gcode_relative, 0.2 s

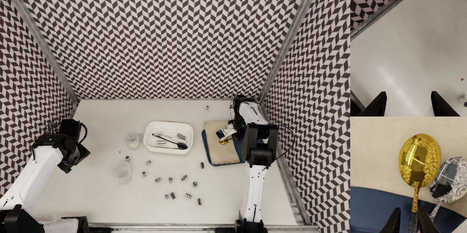R 444 -364 31, -4 -10 -99, 95 31 -7, 23. L 252 364 153, 22 32 -92, 80 -60 -1, 58. Camera -111 -60 877, 64 1 -77, 0 -100 -1

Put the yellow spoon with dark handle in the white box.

T1 G91 G1 X0.4 Y0.6 Z2.2 A-0.6 B-0.5 C0.4 S22.2
T2 G91 G1 X0.0 Y0.0 Z0.0 A0.0 B0.0 C0.0 S58.8
